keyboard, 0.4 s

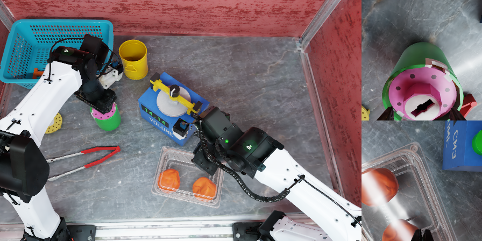R 86 690 197, -31 93 20, 54 0 84, 0. L -201 732 360, 3 100 7, 85 1 -53, 48. Camera 851, 5 92 39, 100 -6 0

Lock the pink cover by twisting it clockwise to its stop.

L> f4
